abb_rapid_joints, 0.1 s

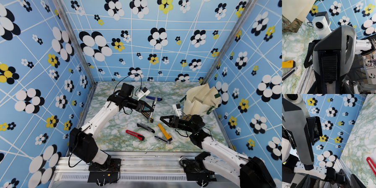R joints 29 56 21 36 -44 67, 213 -58 244, 30 95 1, 37 -11 -92, 55. L joints -26 85 78 -40 70 -13, 237 15 305, -20 -94 -26, -54 -12 83, 31. Camera -120 71 885, 64 0 -77, 1 -100 0
T_ROB_R: MoveAbsJ [28.7,56.4,21.0,36.1,-44.1,67.3], vmax, fine, tool0;
T_ROB_R: g_MoveTo 55.1;
T_ROB_L: MoveAbsJ [-25.6,85.2,77.9,-40.3,69.6,-13.3], vmax, fine, tool0;
T_ROB_L: g_MoveTo 31.4;

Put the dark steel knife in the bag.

T_ROB_R: MoveAbsJ [34.5,65.4,17.1,65.8,-41.3,75.3], vmax, fine, tool0;
T_ROB_R: g_MoveTo 55.7;
T_ROB_L: MoveAbsJ [-25.5,85.3,78.1,-40.8,69.2,-13.1], vmax, fine, tool0;
T_ROB_L: g_MoveTo 17.4;
